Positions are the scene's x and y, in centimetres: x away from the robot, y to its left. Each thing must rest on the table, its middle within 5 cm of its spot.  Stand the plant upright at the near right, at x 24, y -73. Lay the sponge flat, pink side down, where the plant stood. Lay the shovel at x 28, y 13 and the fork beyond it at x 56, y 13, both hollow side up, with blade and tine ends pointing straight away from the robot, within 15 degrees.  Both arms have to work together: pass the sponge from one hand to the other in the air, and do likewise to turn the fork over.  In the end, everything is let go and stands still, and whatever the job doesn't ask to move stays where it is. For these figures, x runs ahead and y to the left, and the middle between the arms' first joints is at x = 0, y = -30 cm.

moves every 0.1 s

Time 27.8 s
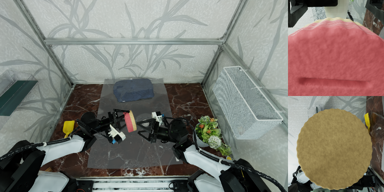C550 R491642318403502523502600497094 L481641334594500535500600500081

R475496512
R480497512501502500500
R487497510
R491498507
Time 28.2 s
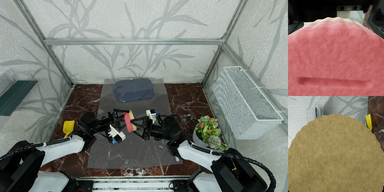C550 R485641321403503523502600497094 L481641334593501536499600500081

R495499504
R497500502
hold
hold
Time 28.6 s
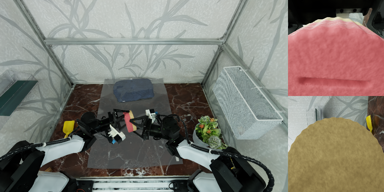C550 R484641322403503524502600497094 L481641334593501536499600500080

hold
R499500500500500500460
R499500500500500500460
R499501500500500500460
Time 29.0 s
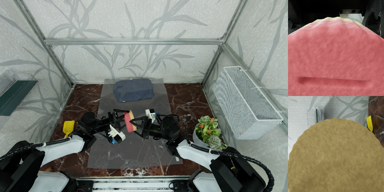C550 R484641322403502525502600497081 L481641334594501535499600499080

R500501500500500500460
R500501500500500500460
L501500499
hold
